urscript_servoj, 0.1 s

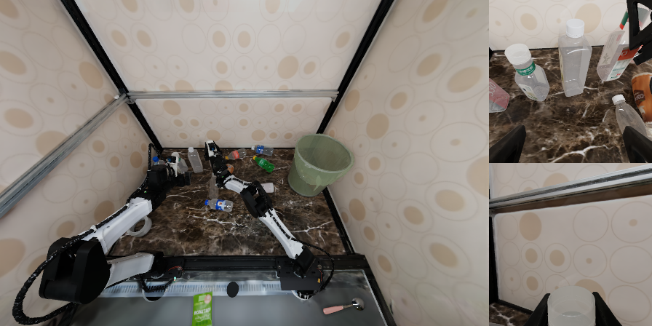R joints 42 159 126 54 20 -8, 574 135 222, 88 33 34, 35 -94 0, 39. L joints -5 75 43 1 0 0, 396 264 178, 86 -9 -50, -11 -99 0, 94. Camera -59 -59 799, 64 -1 -77, -1 -100 1
servoj([0.7343, 2.7733, 2.2036, 0.9466, 0.3475, -0.1453]) # right
rq_move(150) # right
servoj([-0.0908, 1.3058, 0.7470, 0.0239, -0.0004, 0.0067]) # left
rq_move(2) # left

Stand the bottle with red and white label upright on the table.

servoj([0.7327, 2.8141, 2.1944, 0.9970, 0.3461, -0.1447]) # right
rq_move(255) # right
rq_move(0) # left
